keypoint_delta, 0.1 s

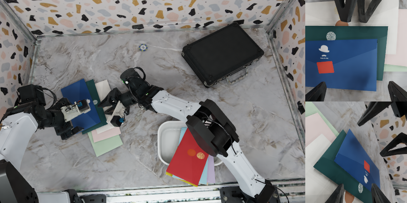R -191 777 286, -88 42 -20, -47 -81 36, 38. L -286 762 241, 35 90 28, 43 11 -90, 85. Camera 828, 0 93 38, 100 0 0

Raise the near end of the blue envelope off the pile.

R500500500502504498498496502 L499502499502500496498499504
